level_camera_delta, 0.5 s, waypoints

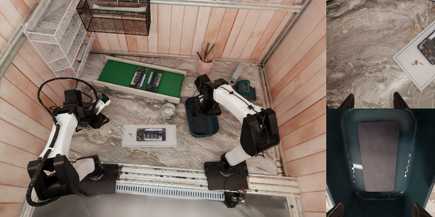R 203 844 403, 0 100 -1, 100 0 9, 86. L -284 824 378, 35 87 33, 77 -6 -64, 48. Camera 942, 0 89 46, 100 0 0

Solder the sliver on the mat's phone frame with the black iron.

R500500500500500500501 L350480526485439514499
